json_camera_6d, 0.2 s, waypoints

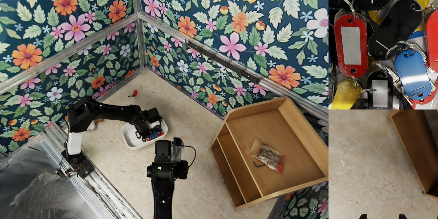R 79 241 796, 50 21 84, 86 -1 -51, 32. L -99 142 1093, 11 48 87, 60 66 -44, 33. Camera 1010, 0 -56 -83
{"right": {"position": [0.079, 0.241, 0.796], "rotation": [0.093, -0.978, 0.186, 0.862, -0.014, -0.506], "gripper": 0.032}, "left": {"position": [-0.099, 0.142, 1.093], "rotation": [0.792, -0.572, 0.215, 0.601, 0.665, -0.444], "gripper": 0.033}}

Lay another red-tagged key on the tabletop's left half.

{"right": {"position": [0.079, 0.241, 0.796], "rotation": [0.094, -0.978, 0.186, 0.862, -0.014, -0.506], "gripper": 0.034}, "left": {"position": [-0.098, 0.142, 1.093], "rotation": [0.791, -0.572, 0.218, 0.602, 0.661, -0.449], "gripper": 0.013}}
